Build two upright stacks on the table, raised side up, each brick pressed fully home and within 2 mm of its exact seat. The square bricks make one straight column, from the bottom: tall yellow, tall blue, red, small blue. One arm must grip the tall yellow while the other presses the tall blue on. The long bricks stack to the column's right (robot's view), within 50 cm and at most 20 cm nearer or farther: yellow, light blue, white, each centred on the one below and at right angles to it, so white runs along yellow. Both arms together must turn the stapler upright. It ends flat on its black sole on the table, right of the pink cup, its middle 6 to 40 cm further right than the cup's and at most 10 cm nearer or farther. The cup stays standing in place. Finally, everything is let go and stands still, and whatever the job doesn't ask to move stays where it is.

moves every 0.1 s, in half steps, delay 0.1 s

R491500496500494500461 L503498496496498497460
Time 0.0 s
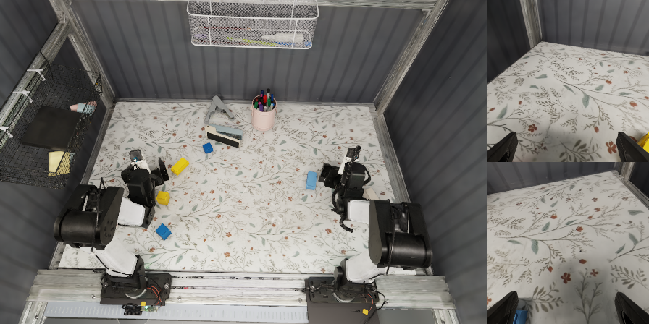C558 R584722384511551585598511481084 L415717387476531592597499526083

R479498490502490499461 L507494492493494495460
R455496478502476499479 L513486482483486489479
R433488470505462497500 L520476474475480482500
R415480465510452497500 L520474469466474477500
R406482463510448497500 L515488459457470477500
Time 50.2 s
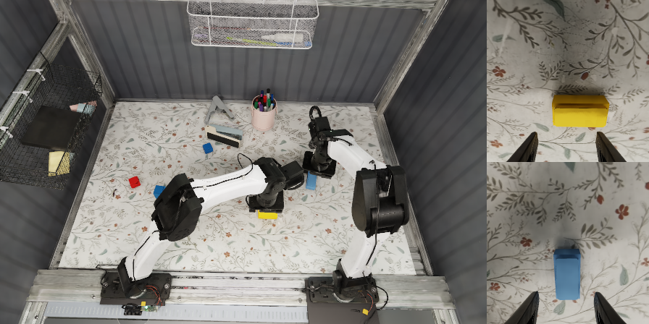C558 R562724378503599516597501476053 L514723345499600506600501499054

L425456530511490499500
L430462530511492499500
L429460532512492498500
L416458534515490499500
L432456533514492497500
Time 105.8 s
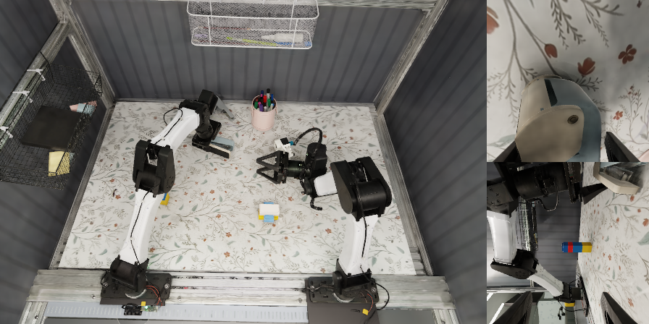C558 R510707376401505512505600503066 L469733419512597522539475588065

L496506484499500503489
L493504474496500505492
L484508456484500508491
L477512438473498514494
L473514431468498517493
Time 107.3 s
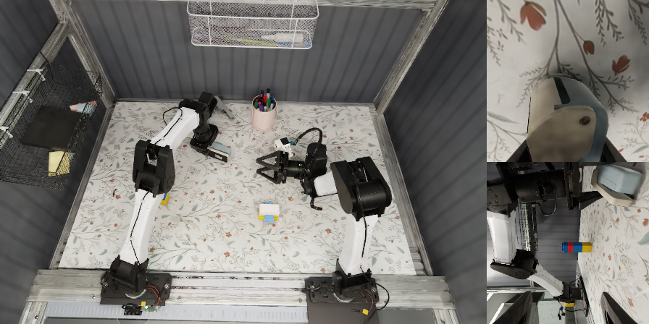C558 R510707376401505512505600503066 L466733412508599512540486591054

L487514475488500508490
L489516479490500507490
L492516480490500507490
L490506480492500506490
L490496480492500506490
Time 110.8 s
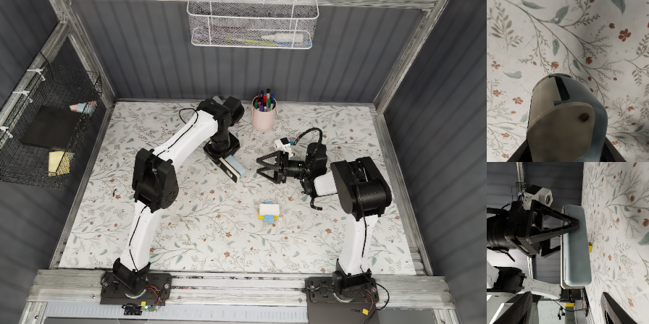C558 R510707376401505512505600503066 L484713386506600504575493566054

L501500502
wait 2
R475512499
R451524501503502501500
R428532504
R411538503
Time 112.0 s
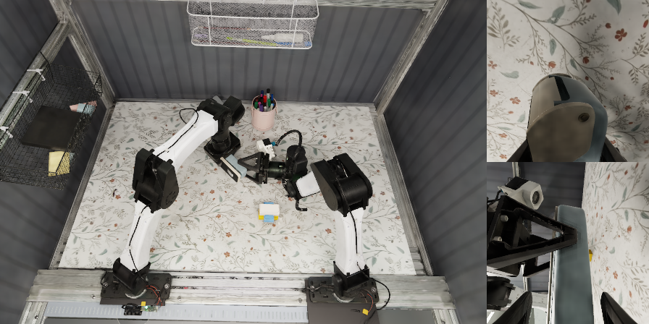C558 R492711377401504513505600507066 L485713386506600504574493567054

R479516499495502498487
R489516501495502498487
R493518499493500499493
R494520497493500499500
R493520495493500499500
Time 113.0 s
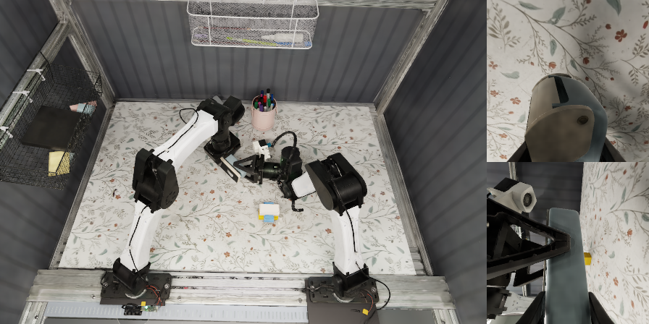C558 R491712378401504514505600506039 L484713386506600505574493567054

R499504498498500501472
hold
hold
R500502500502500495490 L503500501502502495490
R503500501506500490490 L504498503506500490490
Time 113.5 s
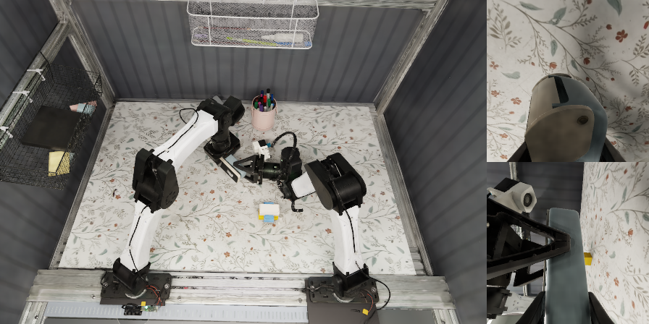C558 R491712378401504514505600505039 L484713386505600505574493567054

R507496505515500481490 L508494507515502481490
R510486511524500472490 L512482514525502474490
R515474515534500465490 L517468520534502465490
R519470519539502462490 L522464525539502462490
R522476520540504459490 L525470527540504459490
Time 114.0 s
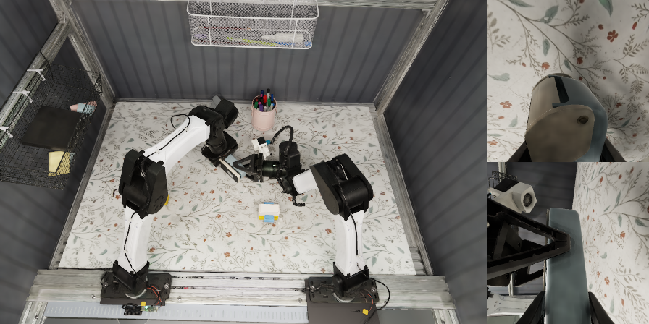C558 R491711379403518514520596519039 L485712387521596519570472565053

R524484521539504457490 L528478528540504459490
R526486520538504456490 L531480529541504457490
R526484520540504455490 L531476529541504457490
R526478520540506455490 L531470529542506456490
R526474520542506456490 L530468527543506457490
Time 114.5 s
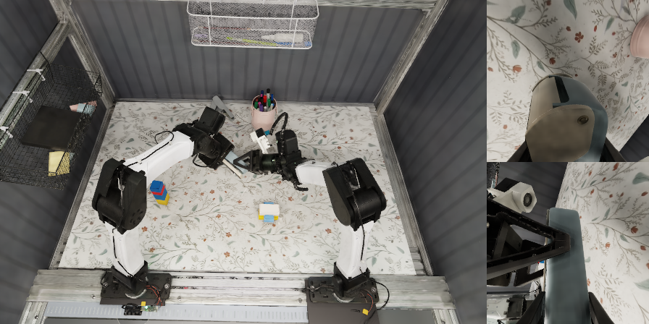C558 R493710381408535517539585536039 L486711389540585535561447559053

R526474520544506455490 L530466527545506456490
R526474520544506455490 L529464530547504456490
R525472523546504454490 L529462530549504455490
R525470523549504455490 L529458530550504456490
R525466523549504455490 L526454529551504456490
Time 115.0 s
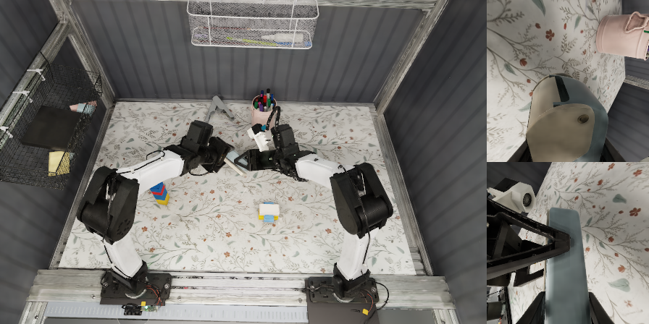C558 R495710383419552526557564551039 L489711391558564550545424546053

R524462521551504456490 L526448529553504455490
R523458522551502456490 L525444527555504454490
R523458522551500456490 L523444527557504453490
R524462521550500454490 L524448526556504451490
R524466519548500453490 L524454524554504452490
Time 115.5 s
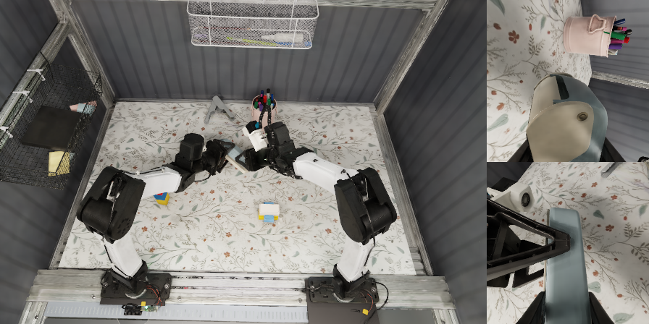C558 R497709386433563540570535562039 L491708394569537562525407527053

R522466516547500456490 L521452519554504452490
R518460513548498457490 L516446514555502454490
R514458511541496465490 L511444508550502461490
R512458505533494472490 L505444504543502466490
R507462501524492481490 L502448499535500477490
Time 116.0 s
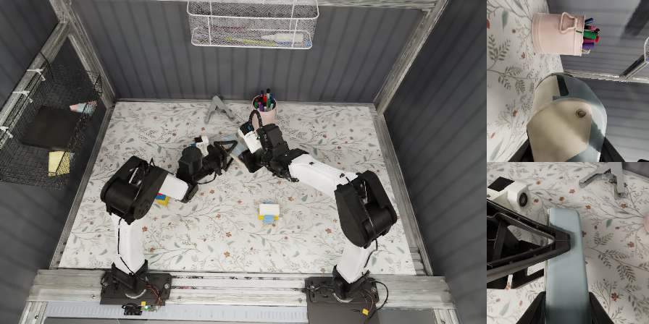C558 R501708389449567555576505564039 L494708397574510566505401509052

R504466498518492486490 L498454496528500484490
R503470496513492491490 L498458496523500488490
R502472495511492494490 L499462494521500489490
R503476494509492495490 L499466494520502490490
R503476494509492495490 L499468494518502491490
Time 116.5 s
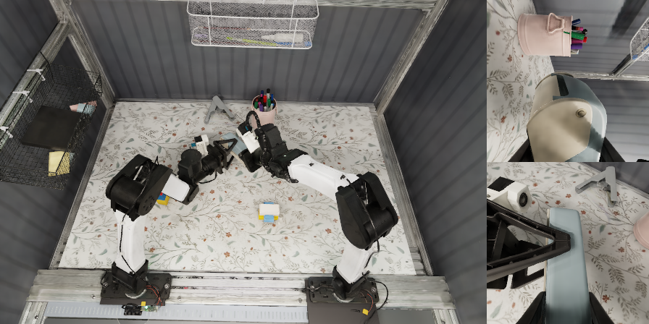C558 R501706389451566557576499565039 L494706397574504567501400504052

R503480494507494496490 L500468496516502492490
R504486495504496498490 L500474496512502494490
R504494495 L500484496509502495490
R503502496 L500492496505502497490
R503504496 L501496497
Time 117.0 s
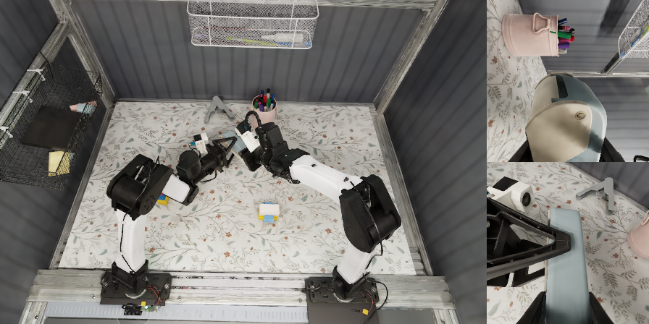C558 R501703389451564559573494568038 L494703397574497567498400499052

R504506498 L502496499
R504504498 L500494500
R502504499 L500494500
R501504497 L500494500
R499504498 L502494499
R499504498 L500494500
R499504498 L500494500
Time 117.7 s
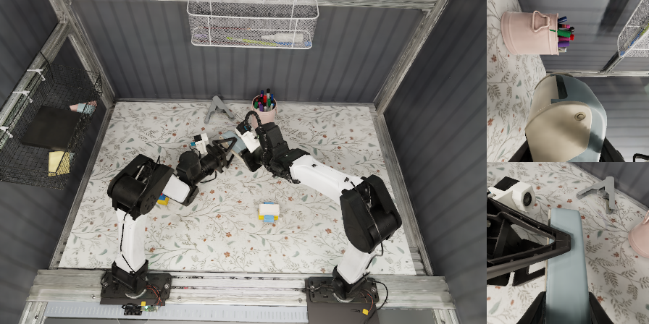C558 R501703389451565558574495568038 L494703397575497566498400499052

R499504498 L500496500
R499504498 L500494500
L500494500
L501496502
R499504498 L501496502
L501496502
L499496503
L498496501502498499530
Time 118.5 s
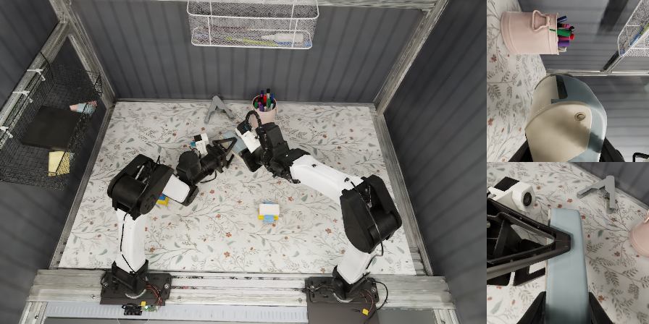C558 R501703389450565558574496567038 L494703397575497566498400498052

L500496500502498499530
L499496503502498499521
R497498504
R497498504
R497496504
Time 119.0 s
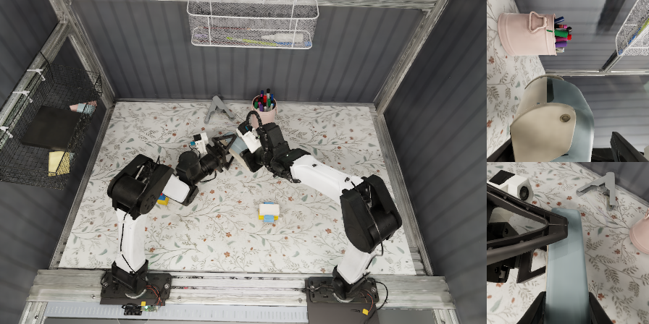C558 R501704388451565558574497567038 L494702397575496567498400496082

R497498504
R497498504
R509498513 L492502493
R523498522 L484504486
R550502528501502497490 L470506473
R577506532500506496490 L458506463
R591506536501510493490 L453508461494500501500
R595502527503512492490 L458506470494500501500
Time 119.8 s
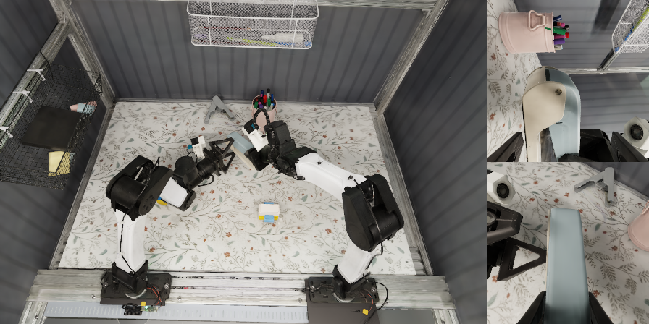C558 R510708391452568555575500566038 L490701391575493566496400493082

R588490518504510495490 L467514479490500503500
R584480511508508498490 L474530484485502506500
R559464510512504501490 L480540488483502506500
R560456521514506502490 L483542493481500507500
R565458530516506501490 L488542495481500507500
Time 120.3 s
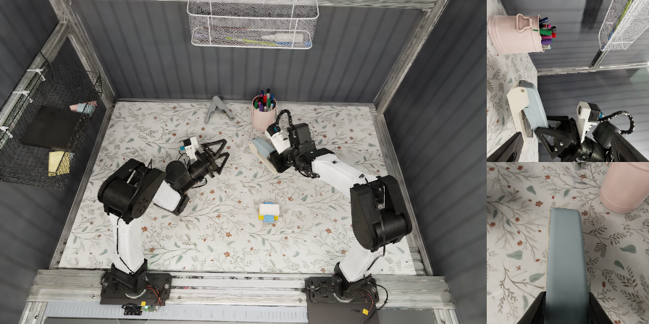C558 R528713391460574554580500559038 L486697389575488566495401489082

R576466533512508498490 L490542498481500507500
R579472549510508497490 L490542498481500507500
R573474563510508497490 L490542498481500507500
R562476576510508497490 L490542498481500507500
R538472568512504498490 L491540500481500507500
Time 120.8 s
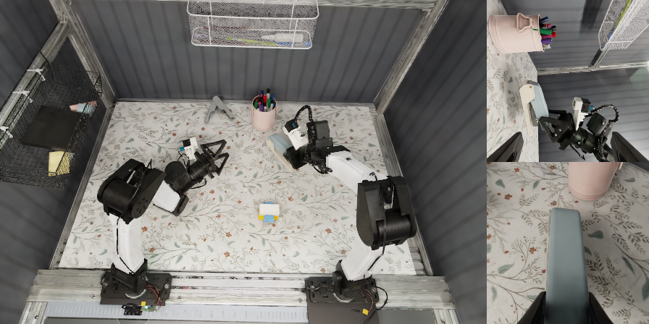C558 R543715397465575556585500553038 L486698388575490566495401490082

R538474570510504497490 L495534503483500506500
R544474576510504497490 L498528501487500505500
R552474592510506497490 L500520500490500503500
R549474578510506497490 L500514500
R549478574509508495490 L501506502
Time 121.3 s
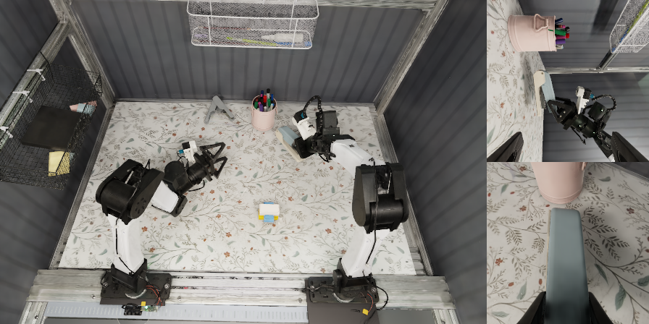C558 R553717409469577556588500548038 L485703388575496566498400497082

R548480572506506495490
R556482586506508495490
R548480572509506495490
R554486569506508495490
R555492568506508495490
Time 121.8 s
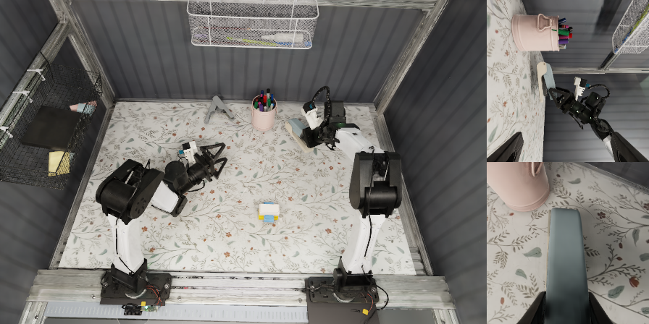C558 R560720418473578556590500543038 L485703388575497566498400498082

R549492574506506495490
R541506558508506494490
R532518540506504495490
R519516528509502495490
R516512530511502494490
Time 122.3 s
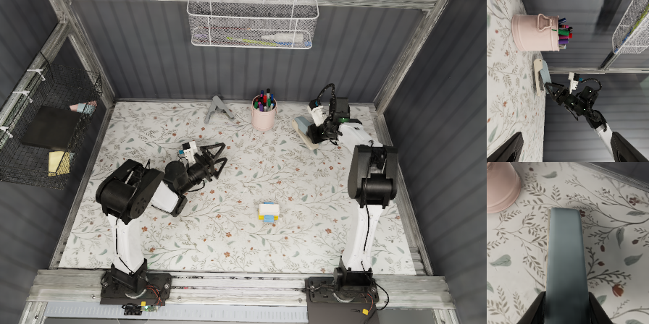C558 R566725426475579556591500541038 L485703388575497566498400498082

R513512525509502495490
R512512519506502495490
R514510513504502495490
R513510511
R512508510
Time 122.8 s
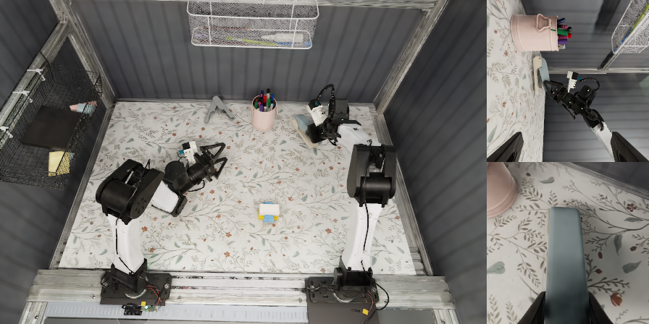C558 R566725428475578558591499541037 L485702388575496566498400497082

R512508510
R512508510
R514508509
R513508507502502495529
R512506505500502496529
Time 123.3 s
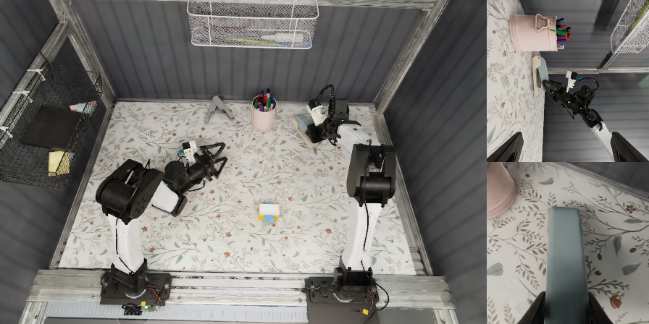C558 R566726428476577559591498541041 L485702388575496566497400497082

R511504503500502496524
R507504501
hold
hold
hold
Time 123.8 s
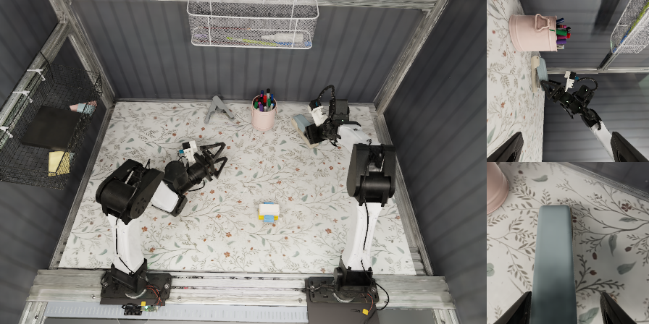C558 R568727429478577559592496540065 L485702388575496566497400497082

hold
R500482496
R500470491
R502450486
R505432484
R506418486
R505408488507500501500
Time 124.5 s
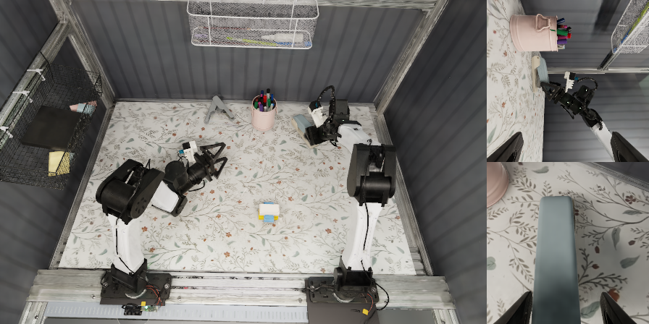C558 R568726426478580556592497540065 L485702388575496566497400497082

R503410489508498503500
R500422491507498501500
R499434489505498502500
R496440488505498502500
R496440488505498502500
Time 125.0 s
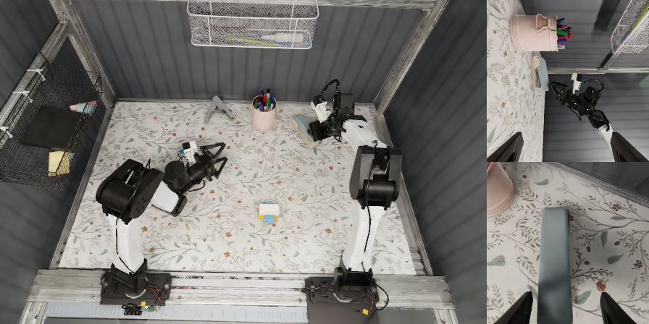C558 R569720425478580556592497540065 L485702388575496566497400497082

R497434490508498503500
R498430492508498503500
R499434494508498503500
R497440495508498503500
R495448496508498503500
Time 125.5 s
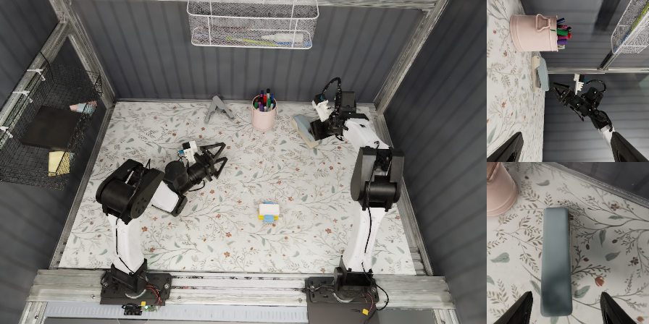C558 R570717425479580557592496540065 L485702388575496566497400497082

R493450495508498503500
R494450497508498503500
R494450497508498503500
R494456497508498503500
R495470498505498502500
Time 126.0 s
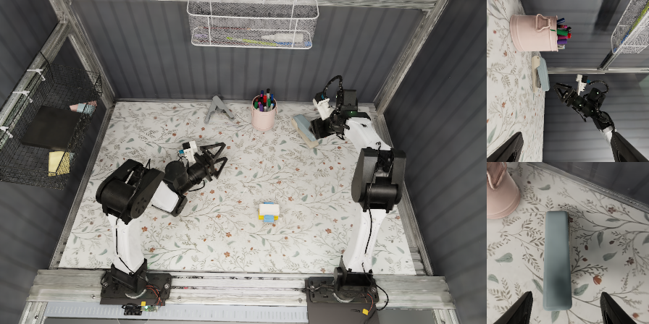C558 R570712424478578559592496540065 L485702388575496566497400497082

R496490500
R497506499
R499512498
R500510500
R500510500
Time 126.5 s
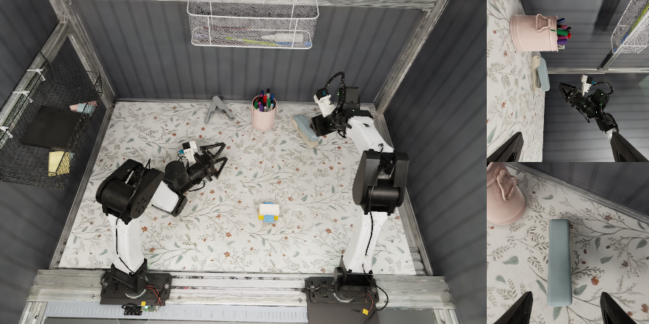C558 R569709424477577560591496540065 L485702388575496566497400497082

R500510500
R500510500
R501508502
R501508502
R500508500
R500508500
R500508500
R501508502
R500508500
R500506500
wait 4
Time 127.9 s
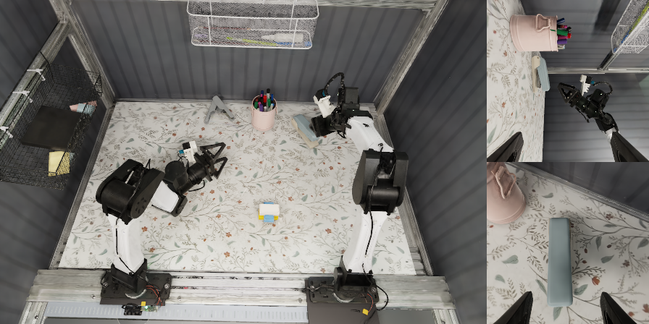C558 R569710424477577559591496540065 L485702388575496566497400497082

hold
hold
hold
hold
hold
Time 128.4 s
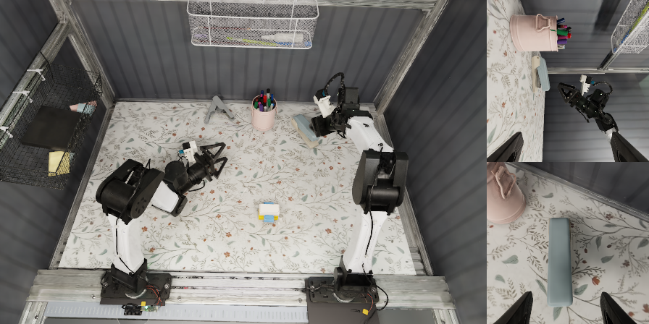C558 R569710424477577559591496540065 L485702388575496566497400497082

hold
hold
hold
hold
hold
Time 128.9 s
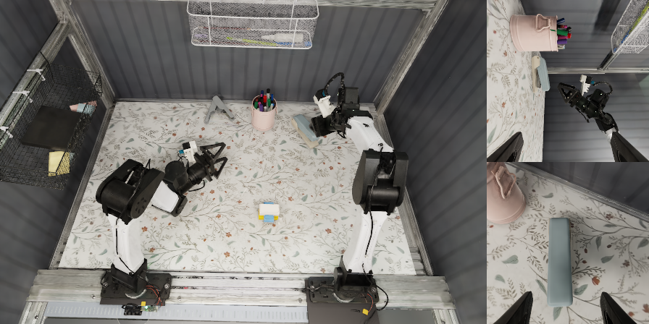C558 R569710424477577559591496540065 L485702388575496566497400497082

done
